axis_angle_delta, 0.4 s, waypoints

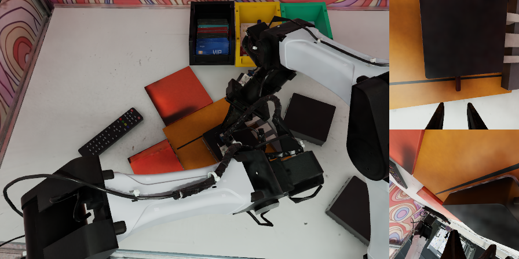R 320 -27 70, -36 59 -72, -32 -80 -50, 0. L 202 -76 49, 38 -3 -92, 49 -84 23, 26. Camera 18 3 696, 42 6 -91, 2 -100 -5

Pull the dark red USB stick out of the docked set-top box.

right position: -0.1 0.2 -1.7; rotation: 0.34 -0.57 0.74 20.4
left position: 1.1 -0.2 -1.6; rotation: -0.08 -0.58 0.81 0.5; gripper: 2.1
